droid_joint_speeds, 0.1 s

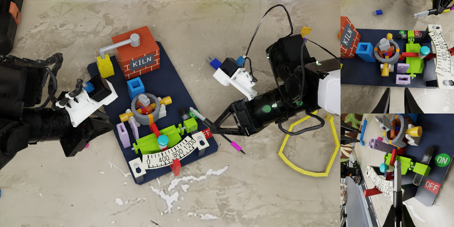R joints 13 100 64 -42 -50 -13, 293 -97 100, -7 78 -63, 51 -52 -69, 11. L joints -15 80 45 -17 35 37, 301 124 113, 33 -68 -66, -90 -43 0, 20. Camera 11 17 709, 46 -3 -89, -3 -100 2

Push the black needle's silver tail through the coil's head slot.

[0.00, 0.01, 0.02, -0.01, 0.01, -0.01, 1.00, -0.05, 0.08, 0.01, 0.08, -0.02, 0.03, 0.78]
